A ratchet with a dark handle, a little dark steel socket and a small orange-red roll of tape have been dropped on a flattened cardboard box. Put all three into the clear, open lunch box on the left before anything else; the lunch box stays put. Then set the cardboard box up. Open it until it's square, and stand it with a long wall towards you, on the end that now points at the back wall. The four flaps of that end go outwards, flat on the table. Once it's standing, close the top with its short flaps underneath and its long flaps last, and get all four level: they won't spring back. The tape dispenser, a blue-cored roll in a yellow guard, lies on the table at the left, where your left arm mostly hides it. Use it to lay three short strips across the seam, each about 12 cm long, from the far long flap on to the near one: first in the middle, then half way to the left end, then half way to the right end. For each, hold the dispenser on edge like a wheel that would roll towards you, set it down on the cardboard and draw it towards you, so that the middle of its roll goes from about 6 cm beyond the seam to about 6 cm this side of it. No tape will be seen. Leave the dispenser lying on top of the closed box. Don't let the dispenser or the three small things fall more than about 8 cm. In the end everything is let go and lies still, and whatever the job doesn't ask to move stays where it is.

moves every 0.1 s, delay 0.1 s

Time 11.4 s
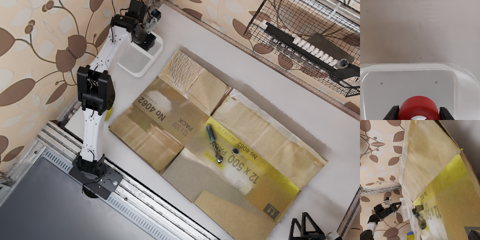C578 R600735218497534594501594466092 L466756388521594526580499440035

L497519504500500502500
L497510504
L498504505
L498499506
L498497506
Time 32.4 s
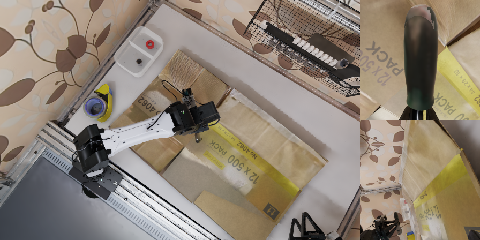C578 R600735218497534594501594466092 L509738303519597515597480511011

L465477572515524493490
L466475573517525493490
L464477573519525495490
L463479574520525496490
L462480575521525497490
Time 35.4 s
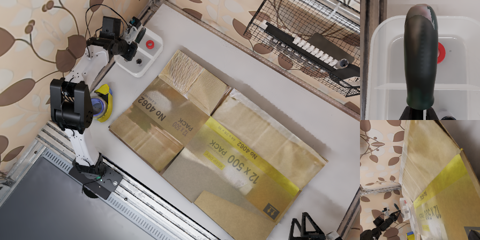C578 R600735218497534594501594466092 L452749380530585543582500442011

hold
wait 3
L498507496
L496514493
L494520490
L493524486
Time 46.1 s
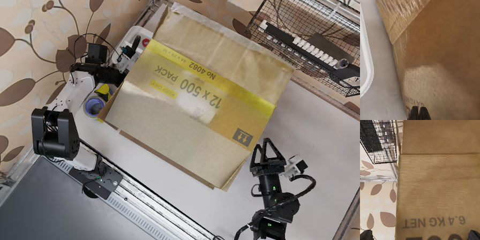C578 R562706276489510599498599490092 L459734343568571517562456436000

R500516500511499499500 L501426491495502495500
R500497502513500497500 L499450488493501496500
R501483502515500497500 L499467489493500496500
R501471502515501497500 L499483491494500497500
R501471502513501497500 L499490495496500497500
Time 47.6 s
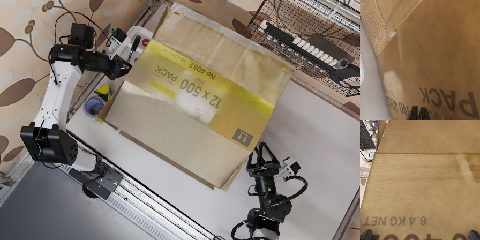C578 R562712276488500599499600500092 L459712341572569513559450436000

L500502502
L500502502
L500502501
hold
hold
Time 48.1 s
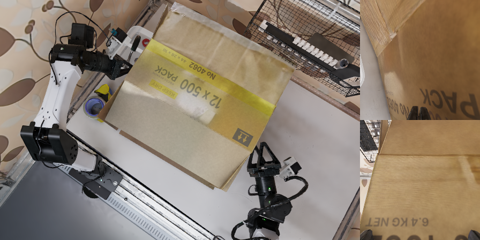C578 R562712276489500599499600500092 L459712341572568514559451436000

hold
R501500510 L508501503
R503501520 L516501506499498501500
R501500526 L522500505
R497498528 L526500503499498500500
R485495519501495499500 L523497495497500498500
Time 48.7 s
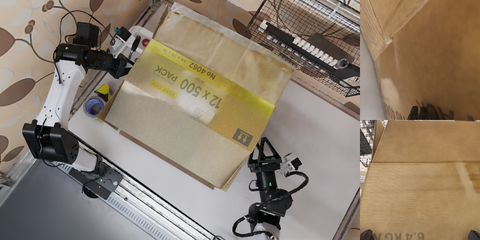C578 R563713281489502599499600498092 L465712342572568513558450436000

R477494511501491499500 L521495489495502496500
R465494506501485499500 L524493479492506494500
R454493505501480499500 L529489471491509491500
R454484502501479498500 L531479468491510490500
R454475499501478498500 L533469466491510490500
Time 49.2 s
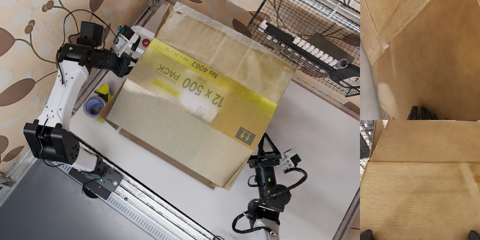C578 R563712283491502600497600498092 L465711343572568515560450438000

R460471490501479497500 L538464458491511490500
R465466481503479497500 L541463449491512490500
R474470467504480497500 L547472434489513490500
R479475456504480497500 L549475423490513490500
R480482448504479497500 L550477416491513491500
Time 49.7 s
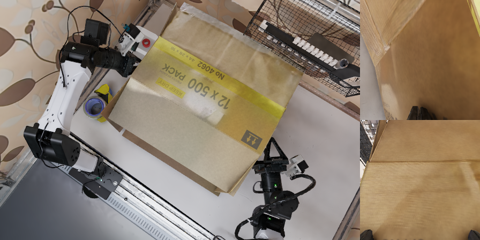C578 R569706274496504600497600496092 L473705337573567512557449435000

R479486446504478498500 L549481418492512491500
R474492454503476498500 L545487428492511492500
R468497460503474498500 L540492437493510492500
R462502470502472498500 L534497447493509492500
R459506476503471498500 L530500453494509492500
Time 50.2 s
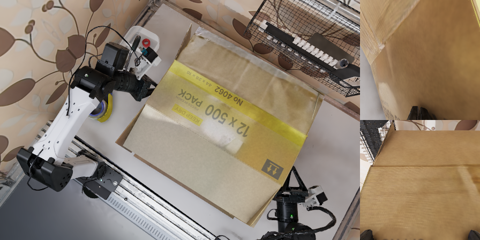C578 R580706255504503600496600497092 L484705318573568505553448433000

R455507485503471497500 L525502461495509491500
R453507491504471497500 L523502467496509490500
R457503497505474495500 L518502478499506491500
R464502500505478495500 L515501484501505492500
R473500501504484495500 L510499492502502495500
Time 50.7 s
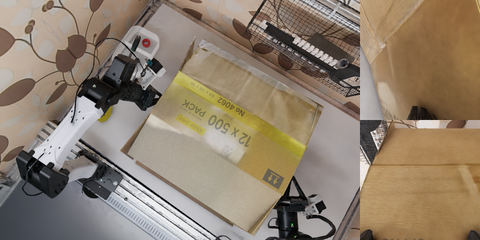C578 R581712251503503600495600497092 L485711314572569506555448435000

R482499501503489496500 L505502499503500498500
R489499499502491496500 L501503504503499501500
R496499498502494496500 L496505509505497502500
R501492494501494497500 L491497513504497502500
R506484491501495497500 L485491515504497502500
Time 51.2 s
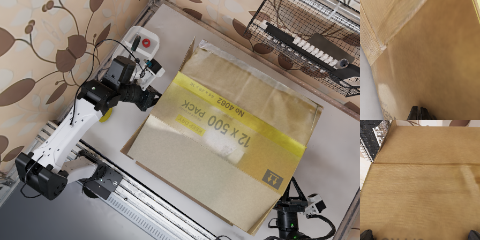C578 R581712250500501600496600499092 L485711315573568507555448434000

R507477492501496497500 L485483513503498502500
R504470496501496497500 L489477508503500501500
R498479499500495498500 L494484501
R497490500499496499500 L496493497
R498500500498497500500 L497501495
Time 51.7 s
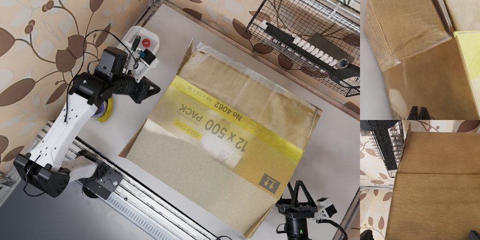C578 R583704248498499600499600501092 L482704319572568512556451434000

L498502496
L498500498
R500498500
R500497501
R500497501
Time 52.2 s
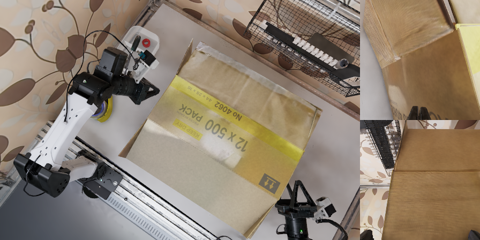C578 R583704248497500600499600500092 L481705319572569510557451434000

hold
hold
hold
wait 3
L492503514501498504500
L484508527502496507500
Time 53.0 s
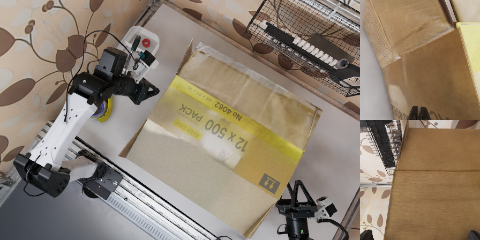C578 R583704248496500600500600500092 L481705319572569510557451434000

L476520548504494513500
L472535560504492518500
L477547566504492521500
L482553569505492521500
L487554571507492521500
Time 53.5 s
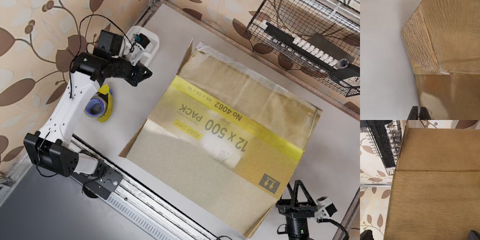C578 R583704248496500600500600500092 L473715340558579518570463438000

L489552575509492520500
L489551577510491520500
L489550578510491520500
L489548573509490519500
L488545568508491519500
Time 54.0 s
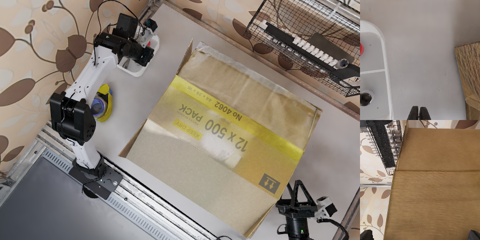C578 R583704248496500600500600500092 L472735368538588528580484442000

L488536553507492516500
L489529541506493513500
L490519523504495509500
L492512514502496507500
L494509507501497505500
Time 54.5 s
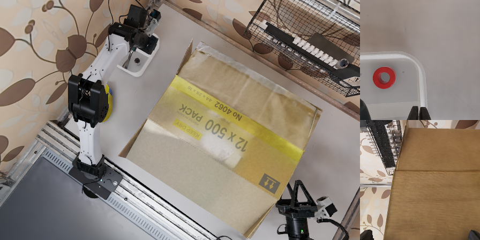C578 R583704248496500600500600500092 L470743382526590535584497447000

L495509506501498504500
L495512502499498504500
L495512502499498504500
L496511502499498503500
L498508501
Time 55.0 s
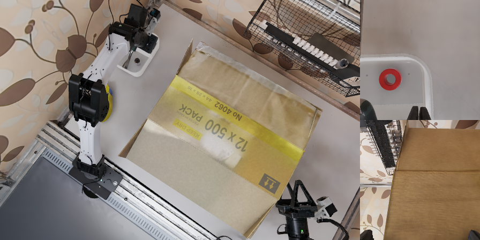C578 R583704248496500600500600500092 L469745383523591536585499448000

L499503501
hold
hold
hold
hold
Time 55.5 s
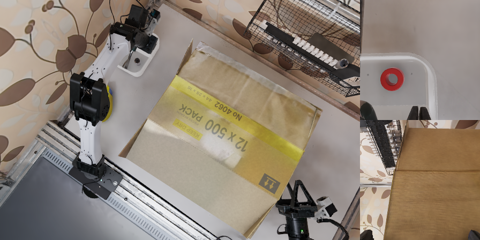C578 R583704248496500600500600500092 L469746383522591536585500448000

L501508499
L501516500
L501529500
L501539499
L504536498
L507528497
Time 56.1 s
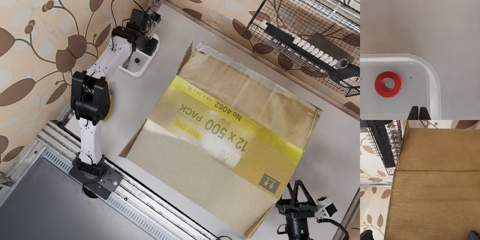C578 R583704248496500600500600500092 L469755383521591536585500448000

L511513496
L514505495
L516503492
L516503489
L513503489
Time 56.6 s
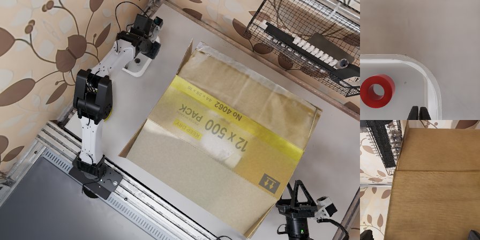C578 R583704248496500600500600500092 L471757383521590538586501449000

L512503488
L512502489
L511501489
L508489489498502499500
L506477490498502499500
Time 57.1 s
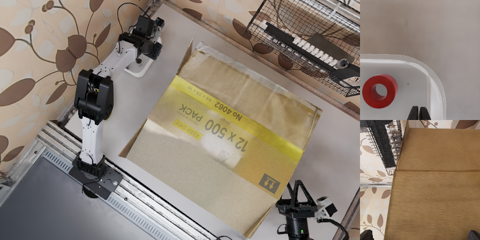C578 R583704248496500600500600500092 L472758383520590538587502450000

L505456485499505497500
L505436480502507495500
L508416467509514489500
L510404455514520483500
L512406444516525480500
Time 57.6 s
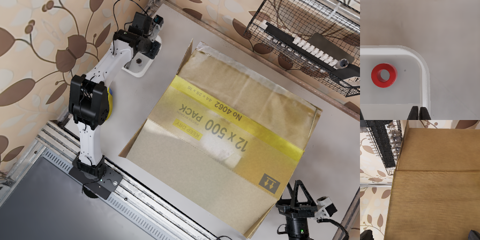C578 R583704248496500600500600500092 L472741375528588539583498444000

L515411444518528479500
L516420444518528479500
L516426440518528480500
L518430434516527481500
L519431430516525482500
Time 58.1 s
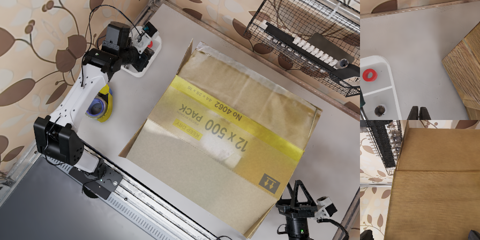C578 R583704248496500600500600500092 L475711353559569542562495422000

L519438430514523483500
L518445431512522485500
L518459442509519488500
L514470453507515491500
L510486468503511494500
